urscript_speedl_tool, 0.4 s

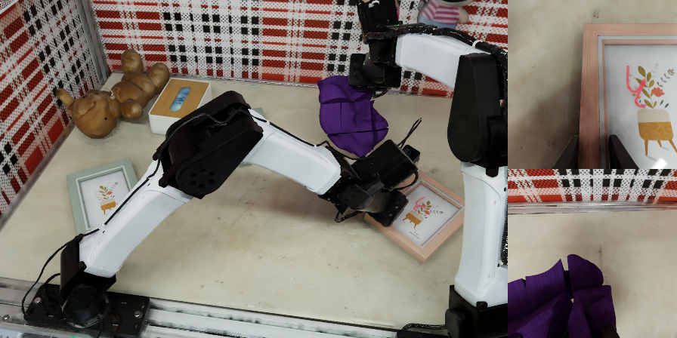R 252 520 810, 9 73 67, 99 -1 -12, 13. L 276 664 584, 52 69 50, 66 4 -75, 24. Camera 694, 0 70 72, 100 0 0

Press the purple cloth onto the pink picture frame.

speedl(in_tool([0.000, 0.000, 0.000, 0.00, 0.00, 0.00]), a=5) # right
rq_move(255) # right
speedl(in_tool([-0.016, 0.000, 0.016, 0.00, 0.01, 0.01]), a=5) # left
rq_move(255) # left
